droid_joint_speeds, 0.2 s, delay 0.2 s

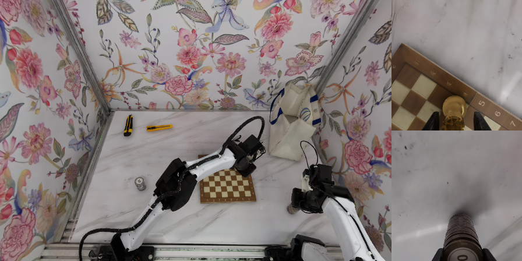R joints -14 56 35 -53 1 2, 183 -348 81, 27 -8 -96, -26 -96 1, 38. L joints -54 140 122 -46 0 -1, 342 -164 61, 25 -36 -90, -81 -59 1, 35. Camera -123 54 888, 64 1 -77, 1 -100 0

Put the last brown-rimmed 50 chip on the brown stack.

[-0.03, 0.00, 0.00, 0.00, -0.01, -0.01, 0.70, 0.00, 0.00, 0.00, 0.00, 0.01, 0.02, 0.65]
